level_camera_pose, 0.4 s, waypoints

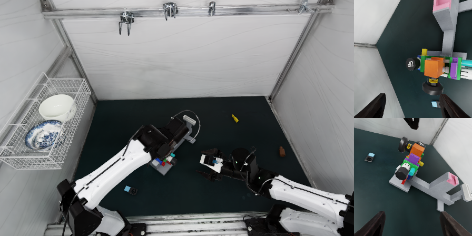R 99 706 353, -82 37 43, 30 -37 88, 75. L -92 621 402, -26 74 63, 66 61 -45, 76. Camera 875, 0 77 64, 100 1 0
R525676338418537543530463588075 L477655350474574563566561455076

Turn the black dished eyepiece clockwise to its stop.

R525676338418537543530464588075 L471659344490594533573529438077
